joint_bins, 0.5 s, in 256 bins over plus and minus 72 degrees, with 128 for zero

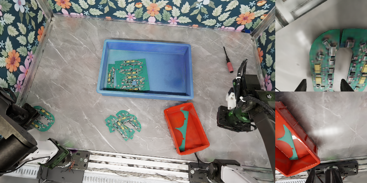R joints 3 68 62 -83 -1 13, 170 -293 154, -1 1 -100, -17 -99 0, 18. L joints 52 84 42 -50 2 -10, 129 469 24, -2 -4 -100, 88 -47 0, 46. Camera -10 16 824, 38 2 -92, 10 -99 2

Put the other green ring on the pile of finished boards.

128 128 128 128 128 128 49 128 129 128 128 128 128 129
